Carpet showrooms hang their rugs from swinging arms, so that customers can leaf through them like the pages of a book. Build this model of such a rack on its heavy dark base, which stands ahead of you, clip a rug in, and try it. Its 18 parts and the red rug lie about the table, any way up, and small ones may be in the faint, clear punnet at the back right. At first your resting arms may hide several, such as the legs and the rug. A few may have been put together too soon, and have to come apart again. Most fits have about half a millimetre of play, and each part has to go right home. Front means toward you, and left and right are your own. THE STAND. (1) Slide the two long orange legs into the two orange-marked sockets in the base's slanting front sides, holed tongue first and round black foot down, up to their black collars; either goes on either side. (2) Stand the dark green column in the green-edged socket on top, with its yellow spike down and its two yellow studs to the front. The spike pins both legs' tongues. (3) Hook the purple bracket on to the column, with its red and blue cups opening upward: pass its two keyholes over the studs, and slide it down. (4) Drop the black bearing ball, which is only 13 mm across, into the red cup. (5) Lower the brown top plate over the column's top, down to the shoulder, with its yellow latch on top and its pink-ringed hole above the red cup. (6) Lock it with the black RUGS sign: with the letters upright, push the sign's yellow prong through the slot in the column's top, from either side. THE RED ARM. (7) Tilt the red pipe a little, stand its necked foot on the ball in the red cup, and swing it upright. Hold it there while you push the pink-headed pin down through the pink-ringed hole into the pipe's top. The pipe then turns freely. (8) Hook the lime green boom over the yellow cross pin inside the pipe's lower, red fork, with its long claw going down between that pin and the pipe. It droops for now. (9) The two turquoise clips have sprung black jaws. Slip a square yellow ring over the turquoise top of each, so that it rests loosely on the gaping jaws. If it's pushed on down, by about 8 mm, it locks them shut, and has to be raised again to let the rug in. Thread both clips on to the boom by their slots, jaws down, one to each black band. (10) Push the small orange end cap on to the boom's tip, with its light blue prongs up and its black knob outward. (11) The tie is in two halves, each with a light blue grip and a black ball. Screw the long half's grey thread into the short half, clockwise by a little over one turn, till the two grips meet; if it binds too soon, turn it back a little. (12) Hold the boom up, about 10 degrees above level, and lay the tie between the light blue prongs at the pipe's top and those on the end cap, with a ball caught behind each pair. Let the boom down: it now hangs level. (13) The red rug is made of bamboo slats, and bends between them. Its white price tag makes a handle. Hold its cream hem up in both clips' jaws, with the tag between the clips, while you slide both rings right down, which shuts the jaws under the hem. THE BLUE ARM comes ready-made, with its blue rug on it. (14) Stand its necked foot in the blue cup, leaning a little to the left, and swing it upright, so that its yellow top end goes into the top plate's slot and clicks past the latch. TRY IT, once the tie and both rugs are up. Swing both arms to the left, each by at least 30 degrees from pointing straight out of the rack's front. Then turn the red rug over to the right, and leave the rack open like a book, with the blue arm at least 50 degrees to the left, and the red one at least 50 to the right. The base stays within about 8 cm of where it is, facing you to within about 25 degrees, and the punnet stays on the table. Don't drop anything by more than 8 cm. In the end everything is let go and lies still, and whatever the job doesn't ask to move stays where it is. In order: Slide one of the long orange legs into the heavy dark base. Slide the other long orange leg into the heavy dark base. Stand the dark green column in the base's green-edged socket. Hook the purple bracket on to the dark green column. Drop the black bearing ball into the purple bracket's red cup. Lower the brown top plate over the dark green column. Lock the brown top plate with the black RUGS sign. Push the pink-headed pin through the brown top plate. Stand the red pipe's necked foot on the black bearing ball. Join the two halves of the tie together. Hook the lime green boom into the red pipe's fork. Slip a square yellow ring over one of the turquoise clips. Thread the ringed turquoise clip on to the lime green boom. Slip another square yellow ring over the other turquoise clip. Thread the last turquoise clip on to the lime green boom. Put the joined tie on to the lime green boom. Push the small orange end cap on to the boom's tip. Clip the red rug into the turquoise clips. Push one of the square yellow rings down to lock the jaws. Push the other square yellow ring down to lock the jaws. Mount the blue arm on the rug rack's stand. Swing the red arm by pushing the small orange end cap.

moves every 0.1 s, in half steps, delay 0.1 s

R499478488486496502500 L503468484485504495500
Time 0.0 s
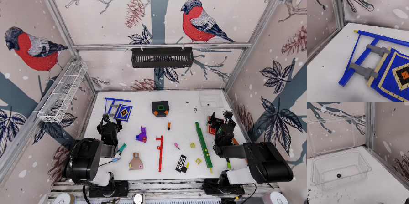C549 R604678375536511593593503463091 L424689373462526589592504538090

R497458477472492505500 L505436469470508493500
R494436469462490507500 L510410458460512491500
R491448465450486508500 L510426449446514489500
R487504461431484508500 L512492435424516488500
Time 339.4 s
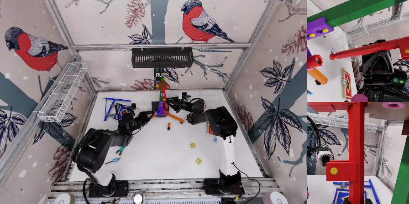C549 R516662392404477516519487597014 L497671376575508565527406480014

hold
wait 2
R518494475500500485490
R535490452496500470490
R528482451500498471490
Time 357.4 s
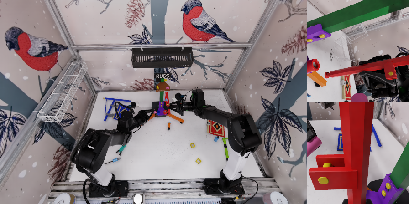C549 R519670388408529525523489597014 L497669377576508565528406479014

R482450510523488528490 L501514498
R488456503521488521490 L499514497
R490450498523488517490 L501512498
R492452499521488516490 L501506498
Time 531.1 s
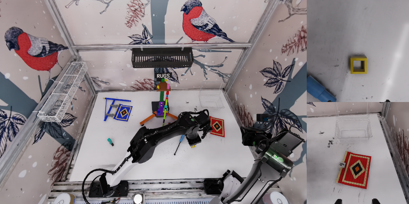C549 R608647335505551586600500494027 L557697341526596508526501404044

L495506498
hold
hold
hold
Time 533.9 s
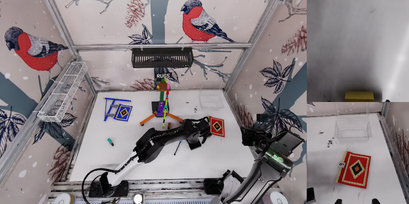C549 R608647335506551586600500494027 L562715342526596509527501404044

L494516499499500502460
L492516499499500502460
L494514499499500502475
L492514499499500502475
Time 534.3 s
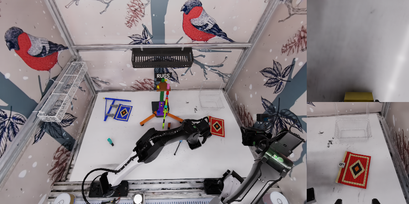C549 R608647335506551586600500494027 L562716342526596509527501404025

L492514499499500502475
L492514499
L492514499
L492514499
L492514499
L492514499
L486484498
L479456497
L472428503500498500490
L467400509502498495490
L470382517507498490490
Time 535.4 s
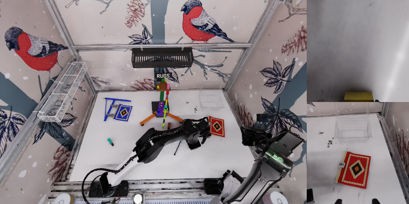C549 R608647335506551586600500494027 L560714342524597508527501404025

R488494527503494503500 L471370524511498485490
R475490555507488510500 L466376533512496483490
R466486577509482515500 L460388535511496485490
R485488563507492514500 L464416526509498489490
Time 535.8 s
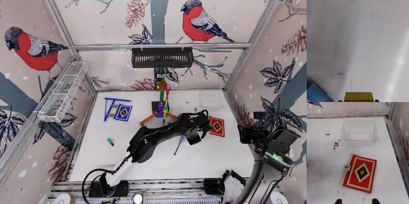C549 R604647339498550587600501501027 L558698344531594512529503404025

R484474559511498514500 L467414525509498489490
R472462558516496514500 L465410524510500487490
R456450564520490513500 L462396527511498485490
R470460552517496512500 L464406526511498485490
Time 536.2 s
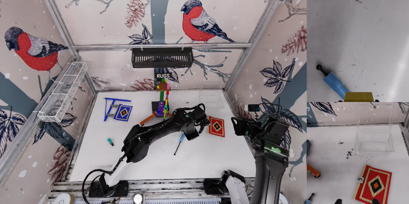C549 R598644349488546588599508509027 L554688347535592516532504405025

R458438554521494516500 L454388525515498482490
R440414556529492519500 L443374525517498481490
R419386553538486524500 L428356524521496479490
R414362549542486528500 L420340527524496476490
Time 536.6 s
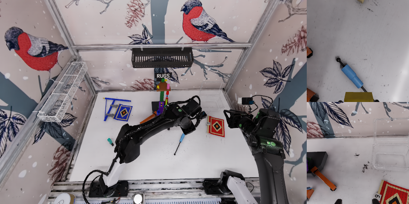C549 R588639357477538590597515519027 L548675351541589522535507407025

R418346536545488531500 L410344521524496476490
R418340527543486535500 L406354515523496478490
R416342517539486540500 L399370505522496479490
R414346510536484542500 L394380501523494482490
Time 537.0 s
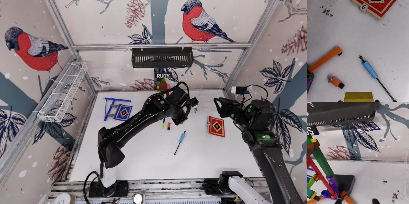C549 R573622363461519590591524534027 L535651355550580534541513410025

R410354505532482545500 L387388493523494484490
R410360501529480548500 L382390489524494485490
R419380501522482545500 L391412484523494488490
R430396499517484540500 L401432482519496491490
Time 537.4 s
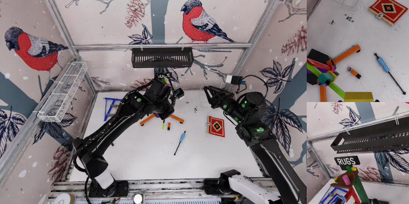C549 R556606364447499585579535550027 L518635355554571546548519414025

R439410499513486539500 L411450479518496495490
R460426497511492529500 L436468487512498497490
R452438498507490529500 L432478485512496499490
R441446500505488528500 L424484483512496499490
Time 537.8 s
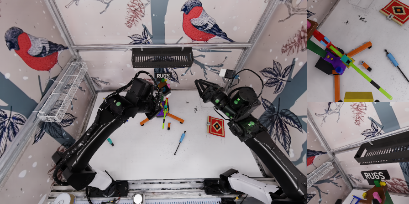C549 R545598364441488580569544558027 L505628353553566553553523418025

R423450500501482531500 L408488480511492500490
R445458501500488524500 L429482481512496499490
R446466502498490523500 L436496482510496502490
R441470500497488525500 L435518484505496504490
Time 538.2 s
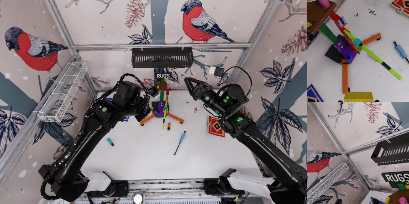C549 R533596365435485574559552562027 L493627351549565558557526422025

R423476500495484526500 L422536487500492509490
R442482502495488520500 L440522488504496506490
R444488503494492519500 L448526488502496505490
R444488499495492520500 L450538489499496506490
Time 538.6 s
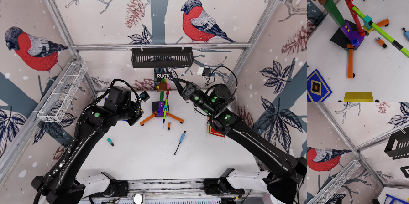C549 R521599366430484570549560563027 L482633349543568559561527425025

R429494497494488519500 L441552491494494508490
R445494501495492515500 L455538493497496507490
R447500500493492515500 L459538493495498506490
R444502497493492515500 L458546490492498507490
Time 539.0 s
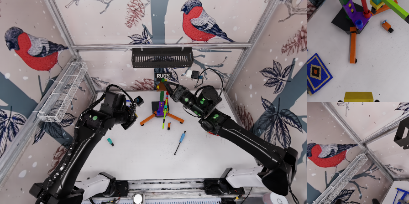C549 R511603366427485566543566562027 L474642349536574557563526427025

R433510494491490516500 L448562490490494508490
R444508497492492512500 L459548488492498507490
R447514496491494511500 L462546487490498507490
R448516494491494511500 L460548491491498505490
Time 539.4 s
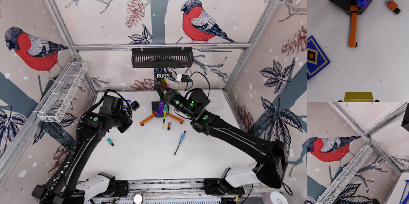C549 R501609366423487563538571560027 L467652348529580552566523428025

R437524489491492511500 L452562489486494507490
R448522494492494507500 L464550488489498506490
R448530494490496507500 L464546488489498504490
R449534492490496507500 L459552488486496502490
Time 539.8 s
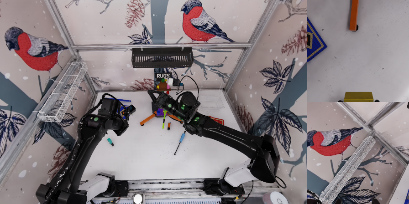C549 R493615364421490560534575557027 L460661347523585547569520430025

R438544487489494506500 L449568486480492504490
R449538490489494504500 L463552490483496503490
R452546489488494501500 L461550489482496501490
R451548487488496503500 L452550489482494501490
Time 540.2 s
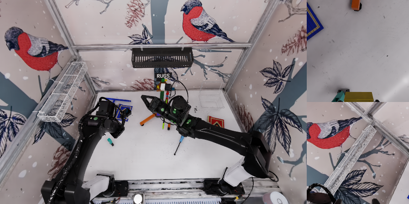C549 R485623363419493558532578554027 L452670346518590539572515433025

R443558481488494503500 L439560485478490499490
R452554485488496501500 L455550484483496499490
R456560485487496499500 L453538488486496498490
R457558483489496500500 L449528492487494494490
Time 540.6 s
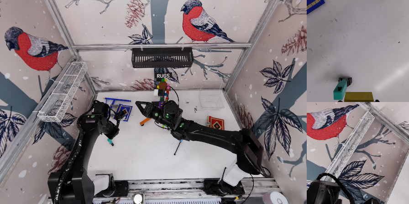C549 R477631360416497555530581550027 L443678346514594530578509438025

R450566475489496500500 L434530495487488494490
R457560478489496500500 L450522493489492495490
R459564479487496499500 L468516494495498496490
R461560480489498500500 L477514496498500495490
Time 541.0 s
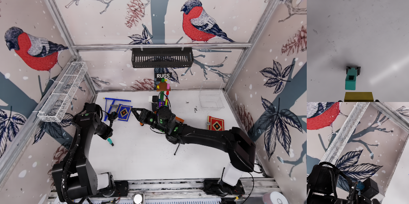C549 R471641357415502552531583546027 L433684346512596524583504444025

R454568475487496499500 L474516499
R461560476490496498500 L480516500500500496490
R465564475490496498500 L492518499
R468564474490498498500 L502520496502504495490
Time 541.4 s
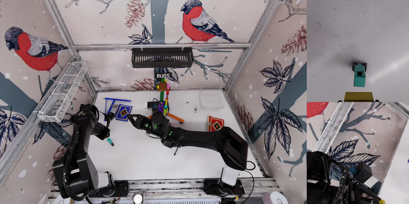C549 R465651353413507549531585542027 L429686346512597523584503446025

R462574468488498497500 L504526495502504495490
R467564472490498498500 L503520497502504495490
R471568472491498496500 L503520499
R476568471490498498500 L502520501
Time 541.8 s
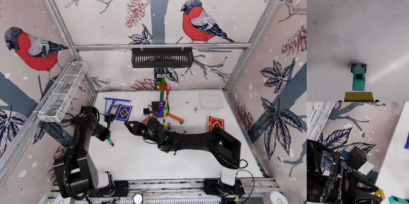C549 R461661348412512546533586539027 L429689345512597523584502446025

R472576465489498495500 L503526499
R476566470491498496500 L503522499
R477568468491498496500 L503512499
R478568466491498496500 L503504499
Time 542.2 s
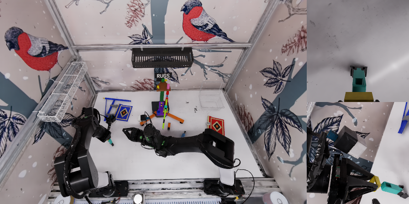C549 R457671344412518543535587535027 L429692345513597522584502445025

R475576463489498495500
R480568467491498496500 L503502497
R483562470493500497500 L504502495
R486550478495502498500 L504502495
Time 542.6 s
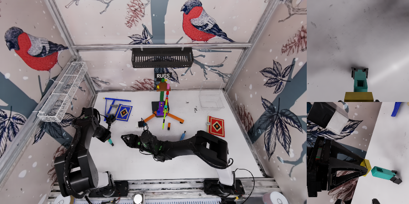C549 R454681338411523540537587531027 L429693346513596523584502445025

R485544480495500498500 L503500497
R487540481
R488534483496500498500
R488530483
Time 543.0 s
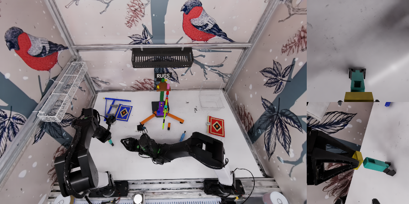C549 R453687336412526539538588529027 L429693345515596523583500444025

R489526486496502498500
R489526486
R490524489
R490526489498500499500
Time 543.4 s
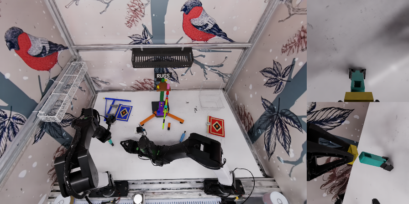C549 R452690334412527538539588528027 L429693345515596523583501444025

R489520491
R490514493
R490508493
R492506494
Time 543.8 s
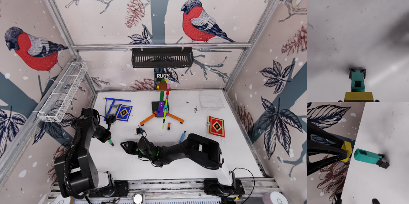C549 R452692334412528538540587527027 L429693345515596524583501444025

R490506493
R490506493
R492504494
R494498499
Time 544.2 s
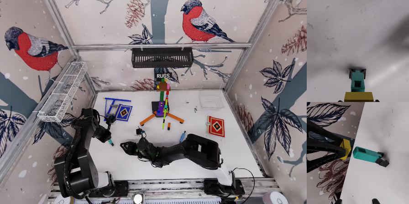C549 R452694333412529537540587527027 L429693345515596524583501444025

R495490502
R496490505
R498496504
hold
